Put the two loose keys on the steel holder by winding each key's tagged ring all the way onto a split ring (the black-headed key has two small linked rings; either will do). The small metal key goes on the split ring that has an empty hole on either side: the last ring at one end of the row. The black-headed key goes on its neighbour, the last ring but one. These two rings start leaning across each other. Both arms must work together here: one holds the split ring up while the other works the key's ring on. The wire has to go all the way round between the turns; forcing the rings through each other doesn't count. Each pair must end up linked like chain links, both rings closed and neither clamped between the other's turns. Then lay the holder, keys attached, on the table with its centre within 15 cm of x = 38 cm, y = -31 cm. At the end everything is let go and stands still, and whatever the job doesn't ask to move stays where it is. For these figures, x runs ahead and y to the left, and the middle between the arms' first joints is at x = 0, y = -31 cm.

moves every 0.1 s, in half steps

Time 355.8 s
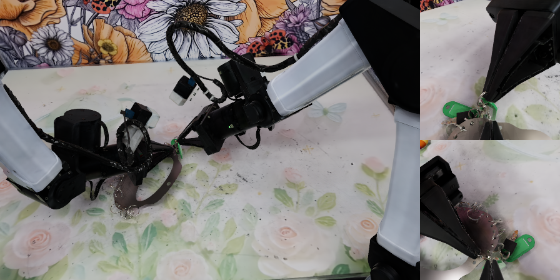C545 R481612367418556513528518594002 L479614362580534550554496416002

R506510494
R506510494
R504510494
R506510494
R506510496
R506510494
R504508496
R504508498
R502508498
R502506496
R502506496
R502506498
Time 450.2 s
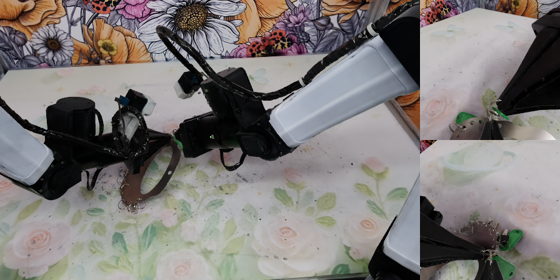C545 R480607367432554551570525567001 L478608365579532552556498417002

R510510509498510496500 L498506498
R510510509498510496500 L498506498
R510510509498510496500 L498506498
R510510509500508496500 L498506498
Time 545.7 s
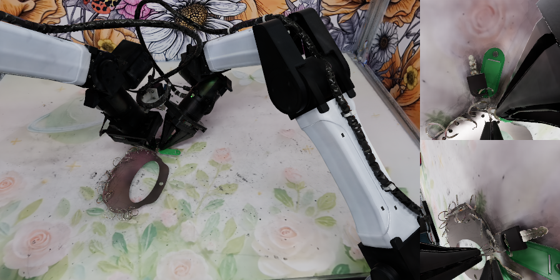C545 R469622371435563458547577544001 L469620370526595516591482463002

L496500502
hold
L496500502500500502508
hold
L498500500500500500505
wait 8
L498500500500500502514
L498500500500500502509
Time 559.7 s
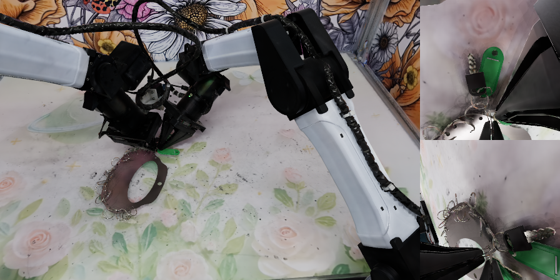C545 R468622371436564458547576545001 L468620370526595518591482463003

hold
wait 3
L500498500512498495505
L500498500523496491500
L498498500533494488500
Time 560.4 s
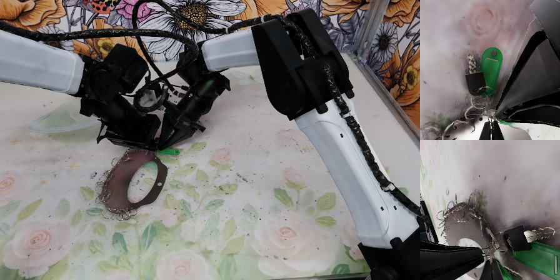C545 R468622371436564458547576545001 L468620370530592524590481461003

L498496504537490486500
L500496506539490488500
L500496506539488488500
L500496506539488488500
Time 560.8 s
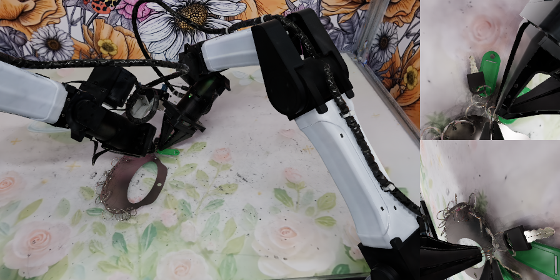C545 R468622371436564458547576544001 L468620369536584542590482460003

L498496506537488488500
L498496506537488488500
L498496506539488486500
L500496506539488486500
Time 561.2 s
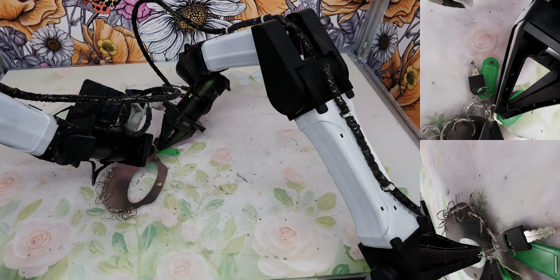C545 R468622371436564458547576544001 L468620369540571558590483459003

L498496506539486486500
L498496506539486486500
L498496508539486484500
L498496508527490489500
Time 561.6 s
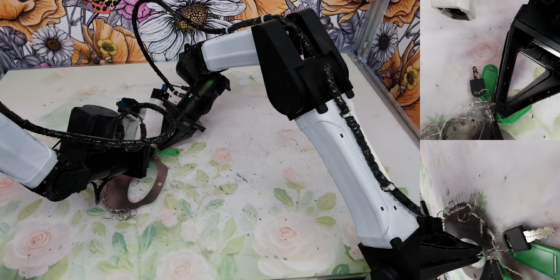C545 R469622371436564458547576544001 L468620368542556571590484459003

L498494508516492493500
L498496506506492496500
L498496504504494498500
L500496504504494498500
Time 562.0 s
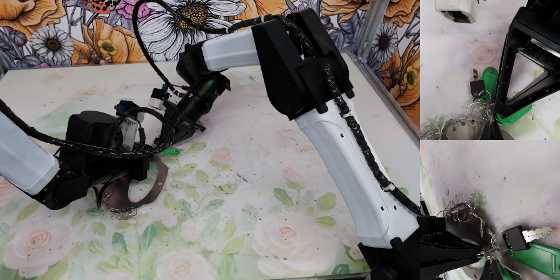C545 R469622371436564458547576544001 L468620368542553573590484460003

L500496504504494498500
L498496504502496498500
L498496504
L498496504
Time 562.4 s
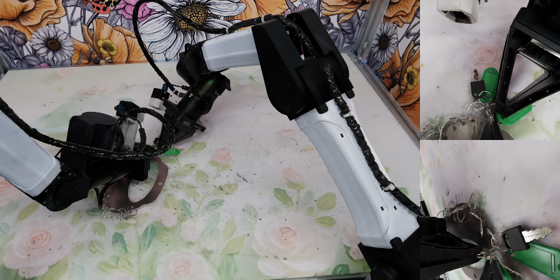C545 R469622371436564459547576545001 L468620368541553574591484461003

L498496504
L498496504
L500496504
L500496502
L500496502502500498514
L500496502502500498509
hold
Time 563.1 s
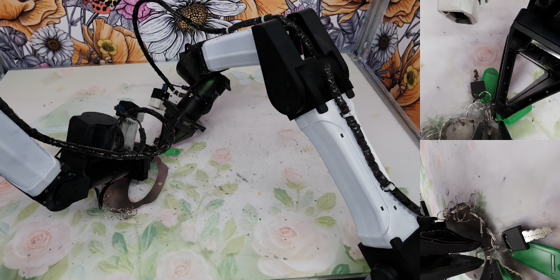C545 R469622371436564459547576545001 L468620368541553574591484461013

hold
hold
hold
hold
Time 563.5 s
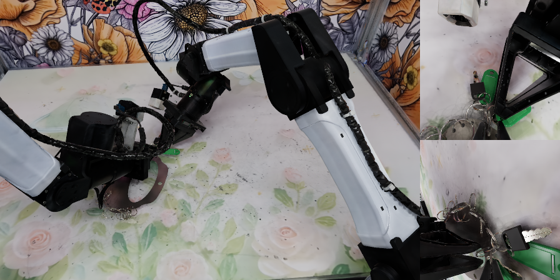C545 R469622371436564459547576545001 L468619369542552575591484461012

L500500500486502505500
L500500500473504513500
L500496502461504516500
L498490500457506518500
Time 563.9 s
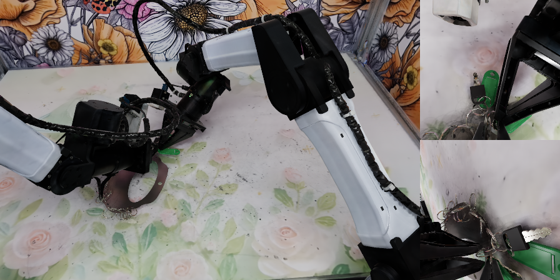C545 R469622371436564459547576545001 L469618371540560569591484462012

L493502490451508521500
L487516477445508525500
L485520473443510525500
L488516471443510525500
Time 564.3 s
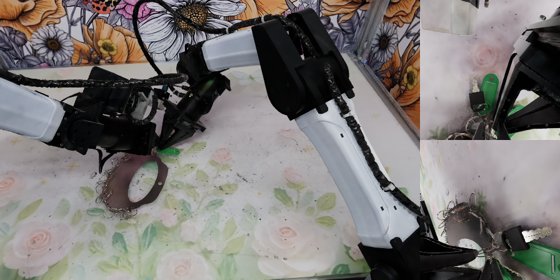C545 R469622371436564459547576544001 L470616373536576555591483463012

L486522471440510527500
L484528465438510527500
L482528463438512527500
L482528461438512527500
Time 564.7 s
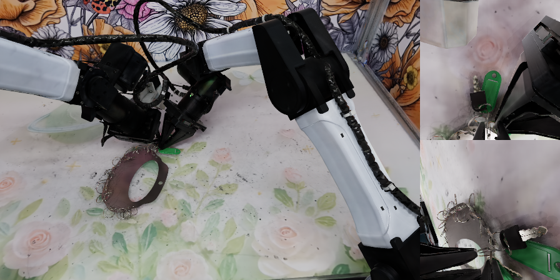C545 R469622371436565459548576544001 L470617374530588537592484464012

L484526461453510519500
L486520459467508512500
L488514459478506507500
L494504470484506505500
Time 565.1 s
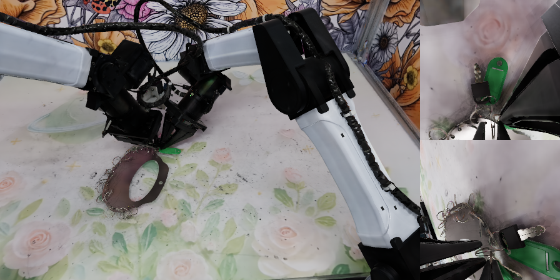C545 R469622372436565459548576544001 L468620372524595522592484465012

L495500478488506503500
L497500482490504503500
L499498488494504502500
L498498494
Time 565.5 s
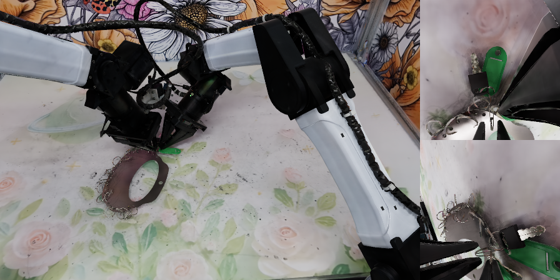C545 R469622372436565459548576544001 L468620370523596518592484464012

hold
hold
hold
hold
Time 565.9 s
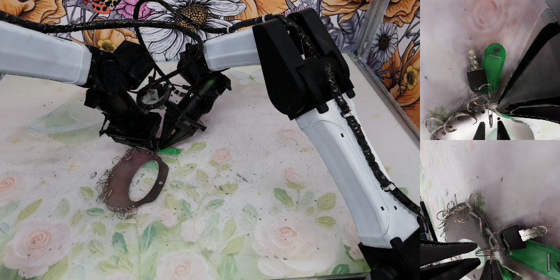C545 R469622372436565459548576545001 L468620369523596516592484463012

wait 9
L502500504502496500500
L502500506
L504498506504494500500
L502500506504496502495
L502500504504496502495
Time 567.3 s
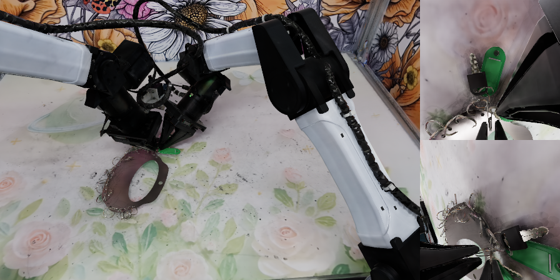C545 R469622371436565459548576545001 L468620370524596517592484464006

L502500502502498502495
hold
hold
hold
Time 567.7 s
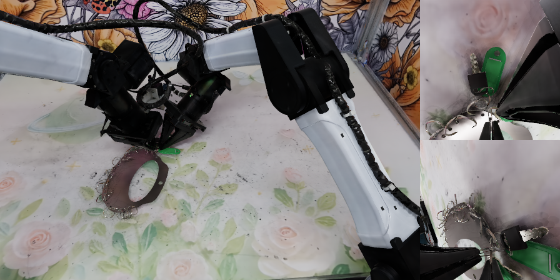C545 R469622371436565459548576545001 L468620370524596517592484464003

hold
L500500502502498500508
hold
hold
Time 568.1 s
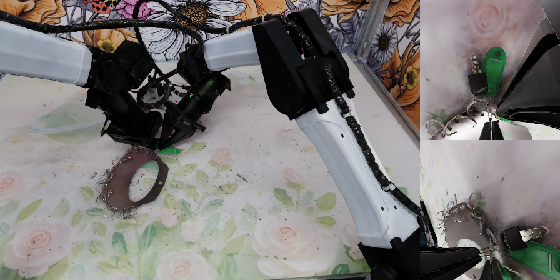C545 R469622371436565459548576545001 L468620370523596518592484465003

hold
R500498500498502502500 L500498502512500497504
R500498500498504506500 L500496502524502493500
R500496500496506508500 L500496500533502490500
R500496500496506506500 L500494500537502488500
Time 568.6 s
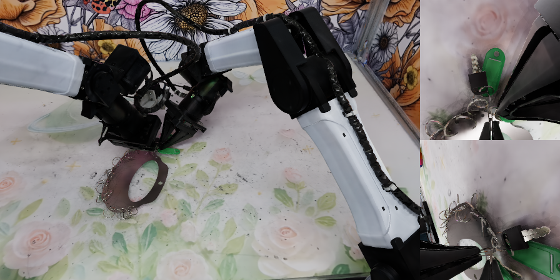C545 R469622371433562459545577544001 L468620369526592528592485464003

R500494502496508506500 L500492502537504486500
R502494504496508506500 L502490502537504486500
R502494504496508506500 L502490504537504486500
R502492504496508506500 L504488504539506486500
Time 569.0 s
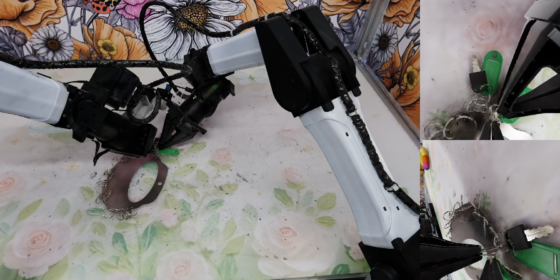C545 R468621371430559459543580542001 L468620369532584543591485461003

R502492504496508506500 L504488504539506486500
R504492506496508506500 L504488506541506486500
R504492506496508506500 L504486506541506486500
R504490504496510506500 L502484504541506486500
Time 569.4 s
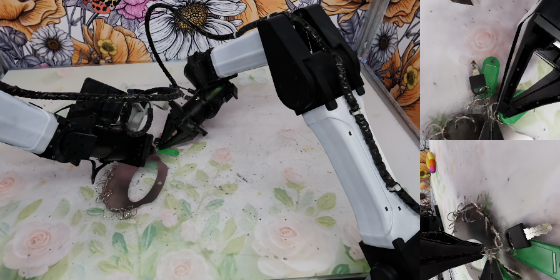C545 R469621371427555460541582539001 L468620369539573557589486457003

R502490504498510506500 L502484504541506486500
R504488504498510506500 L502482504541506484500
R502490508498508504500 L502482508533506490500
R502490508 L503480510522504493500
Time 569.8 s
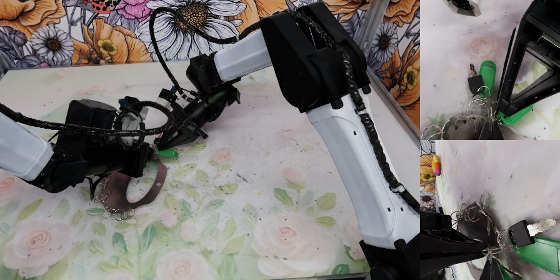C545 R469621370424553461539584537001 L467620367544562565588486454003

R502490508 L505480510514504497500
R502490506 L506482508512504497500
R502490508 L506482508512504497500
R502492506 L506482508512504499500
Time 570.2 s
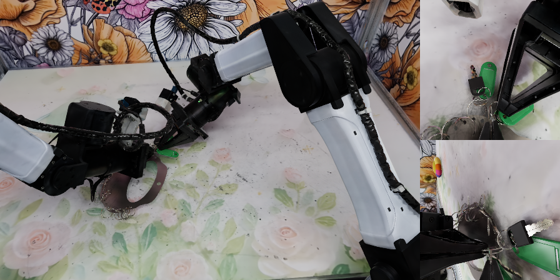C545 R468621370424552462540585535001 L467620368544560567588487453003

R502492504 L506482506510504499500
R502492504 L506482506508504496500
R502494504 L506484506506502496500
R500496502 L506486504
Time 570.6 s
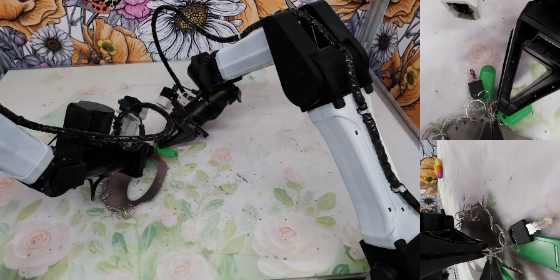C545 R469620371423552462540585535001 L468619368545558568587489452003

L504490504
L502490502
L502492502
L502492502
L502492502
L502492502
L502492502
L502492502
L502492502
L502492502
L502494502
L502496502
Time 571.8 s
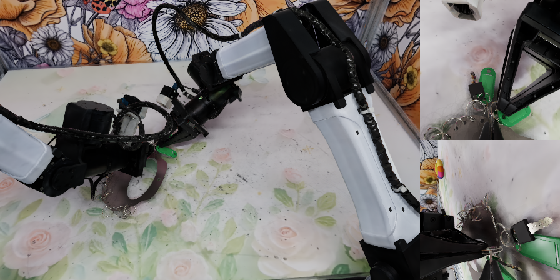C545 R469619371423552463540585536001 L468618368545558568587489452003

R500504500 L502496502
R500504500 L502496502
R500504502
R500504500
R500504500 L502496502
R500504500 L502496502
R502504502
R502504500
hold
R502500500496504504500 L502492502504504498500
R502496502494508508500 L502488502508508498500
R504492500489512511500 L504484502512510497500
R506488498487516513500 L506480502518512497500
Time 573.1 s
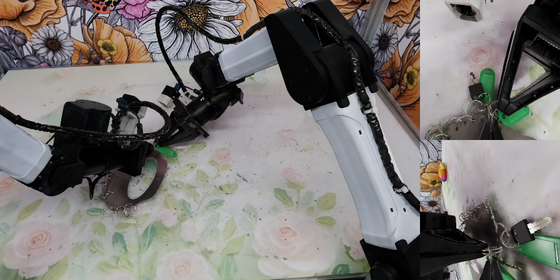C545 R469619371420549465538586533001 L468618368547557568586489450003

R504484500487516515500 L506478502520514495500
R504482502487518515500 L506476504522512495500
R502482504487516515500 L504476506522512495500
R504484504485516515500 L504478506522512495500
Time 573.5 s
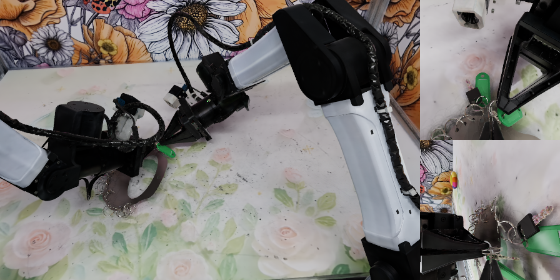C545 R470616371415542469535590526001 L468616368552551568582490444003

R504486504485516515500 L504478506522514495500
R506488502485516515500 L506480506522514495500
R506490502487518515500 L506482506520514495500
R504490502487518515500 L506484506520514495500
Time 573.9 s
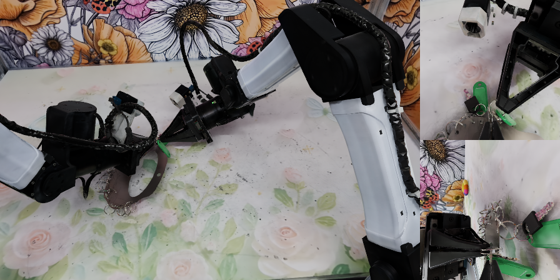C545 R470614371409533474529594519001 L469613368558546568578492439003

R504490502487516515500 L506482506522514495500
R504488502485516515500 L506482506522514493500
R502490502487512511500 L506484506518510495500
R502494500492508508500 L506486504516508497500
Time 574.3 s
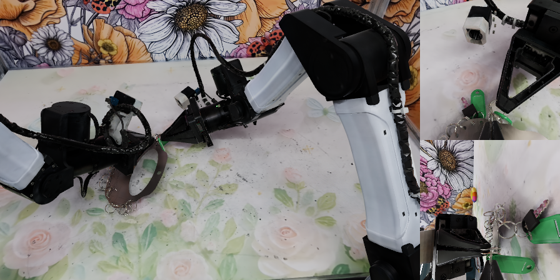C545 R471613372406527480524596513001 L469612369562541567575494435003

R502496500494504504500 L506488504514504497500
R504500496494502502500 L506494500510504499500
R504506494494500500500 L508498496508506498500
R504508492494500498500 L506500496506506498500
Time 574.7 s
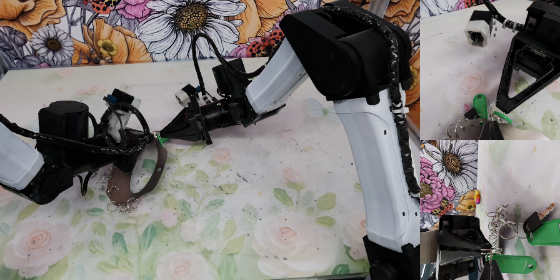C545 R471612372405525481522597513001 L468611369562538568575495434003

R504508492494500498500 L506500496506504498500
R504506494 L506500496
R502504496 L504498498
R500504496 L502496502
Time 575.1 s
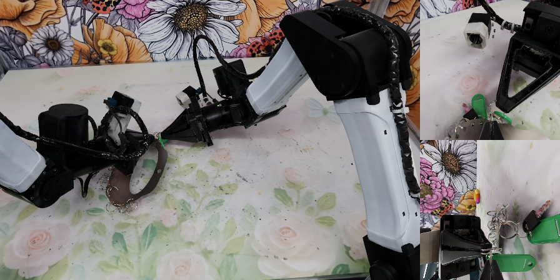C545 R471612372405525480523597511001 L469611369563537568574496433003

R500504496 L500496502
R502504498 L502496502
R502504500 L500496502
R502504500
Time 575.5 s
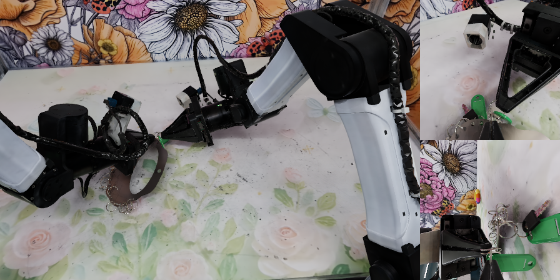C545 R471612372405525480523597511001 L469611369564537568574496433003

hold
R500504498
hold
hold
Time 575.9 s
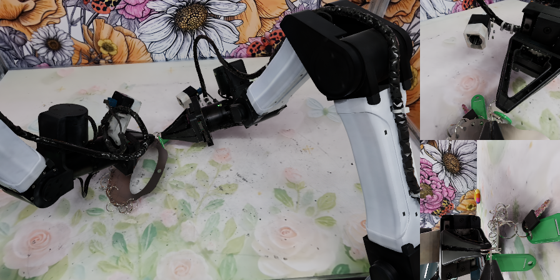C545 R471612372405525480523597510001 L469611369564537568574496433003

hold
hold
hold
hold
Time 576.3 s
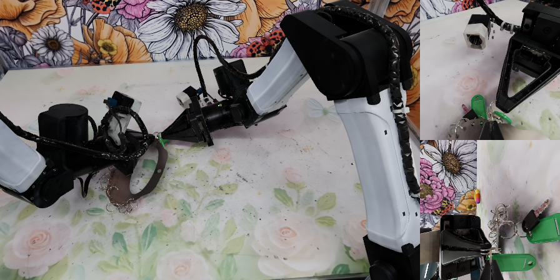C545 R471612372405525480523597510001 L469611369564537568574496433003

hold
hold
hold
hold
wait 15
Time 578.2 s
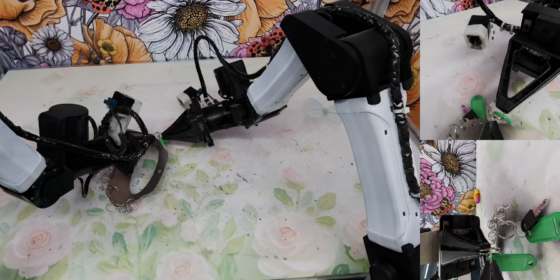C545 R471612372405525480523597510001 L469611369564537568574496433003

hold
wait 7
R500494502500502502500 L502492500502502500500
R502486502498504502500 L502486502502504498500
R504478502496508504500 L504478502504506496500
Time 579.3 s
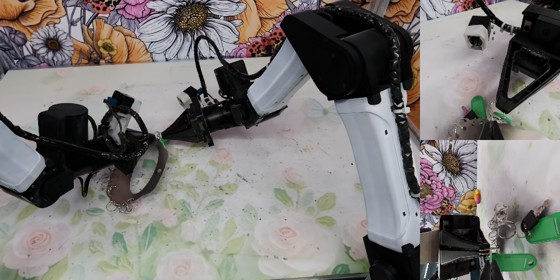C545 R472612372405524481523597510001 L469610369564536568574496433003

R504472500492510506500 L506472502506508496500
R504468502492512506500 L506466504508510494500
R504466504490512507500 L504464506508510494500
R504462506490514507500 L506460506508512494500
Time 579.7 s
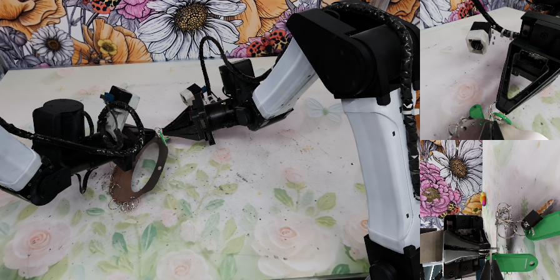C545 R472608371403521485520598507001 L470606368567532566571496430003

R504458506490514507500 L506458508510512495500
R504456504489516509500 L508454508510514493500
R506454504489516509500 L508454508510514493500
R506454504487516511500 L508452506510516493500
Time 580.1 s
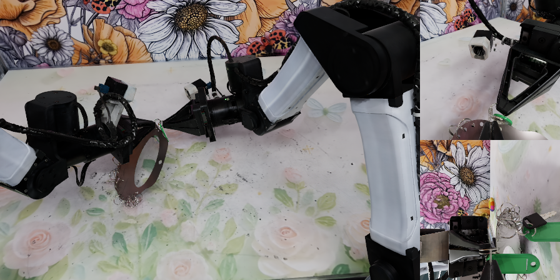C545 R473602372402517491517599502001 L471601369572527564567496426003

R506450504487516511500 L508450506510516493500
R506450504487516511500 L510450507510516493500
R506450502487516511500 L510450505510518493500
R506450502487516511500 L510450505508518492500
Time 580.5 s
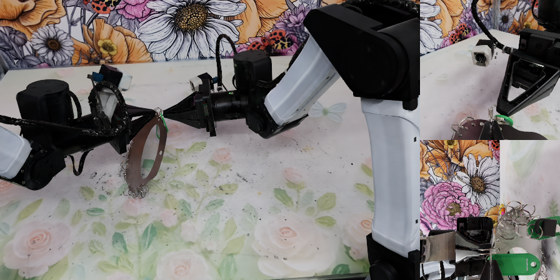C545 R474596372401513498513599498001 L472594370576521561563497423003

R508450502487516511500 L510450505508518492500
R506452502485516511500 L510452503506518492500
R506454500485516511500 L508452502506518492500
R504456500485514511500 L508456500504518492500
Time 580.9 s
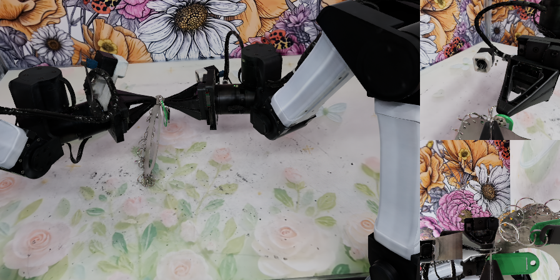C545 R476588373400507507506600494001 L473586370582514556557499418003

R504458500485514511500 L508456500505518490500
R504460500485514511500 L508458500503516490500
R504462498487512511500 L508458500503516490500
R504462498489512511500 L508458500504516492500
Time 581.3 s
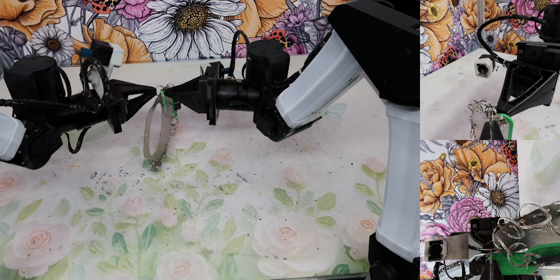C545 R477583373401503514501599490001 L474582371585510552552499415003

R502462498489510511500 L508458500504516492500
R502464498489510509500 L506460498504514492500
R502466496489508509500 L506462498504514492500
R502470496491508510500 L506464496502514492500
